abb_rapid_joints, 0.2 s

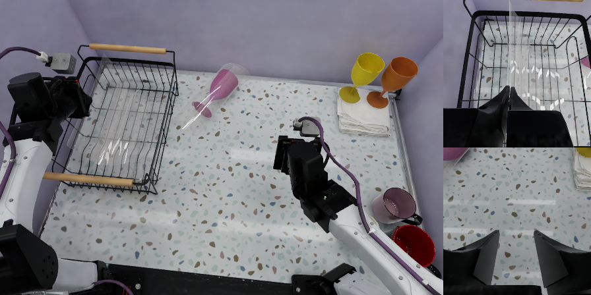R joints 28 68 45 -9 28 15, 341 -200 168, 88 -6 -47, -6 -100 2, 56. L joints 12 90 75 -14 15 6, 465 361 231, 88 -7 -47, -7 -100 2, 1. Camera 5 -14 867, 44 1 -90, 1 -100 0
T_ROB_R: MoveAbsJ [28.0,68.3,45.1,-8.5,28.0,15.1], vmax, fine, tool0;
T_ROB_R: g_MoveTo 55.8;
T_ROB_L: MoveAbsJ [11.7,90.0,75.3,-13.9,14.7,6.3], vmax, fine, tool0;
T_ROB_L: g_MoveTo 1.4;

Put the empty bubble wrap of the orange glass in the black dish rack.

T_ROB_R: g_MoveTo 55.6;
T_ROB_L: MoveAbsJ [9.7,91.0,69.6,-6.0,12.5,6.3], vmax, fine, tool0;
T_ROB_L: g_MoveTo 0.2;
